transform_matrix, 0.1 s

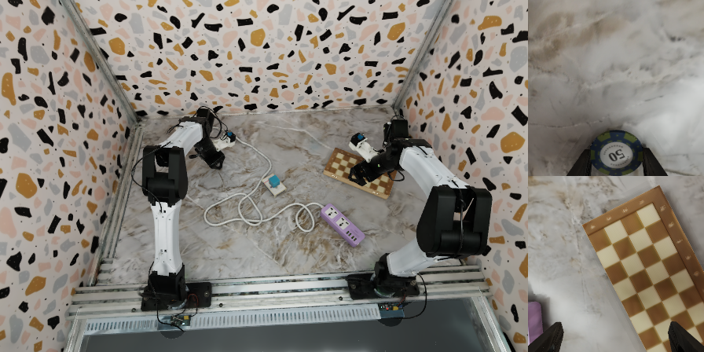R 343 -296 110, 36 23 -90, 53 -85 -1, 88. L 476 211 14, 11 -13 -99, -77 -64 0, 40. Camera -155 40 879, 54 -1 -84, -5 -100 -2
right matrix: 0.770 0.526 0.362 0.343 0.472 -0.851 0.232 -0.296 0.430 -0.008 -0.903 0.110; gripper: 0.088
left matrix: 0.628 -0.770 0.109 0.476 -0.760 -0.638 -0.126 0.211 0.167 -0.003 -0.986 0.014; gripper: 0.040

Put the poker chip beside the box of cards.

right matrix: 0.770 0.526 0.362 0.342 0.472 -0.851 0.232 -0.296 0.429 -0.008 -0.903 0.110
left matrix: 0.636 -0.765 0.099 0.475 -0.755 -0.644 -0.125 0.209 0.159 0.005 -0.987 0.044; gripper: 0.030
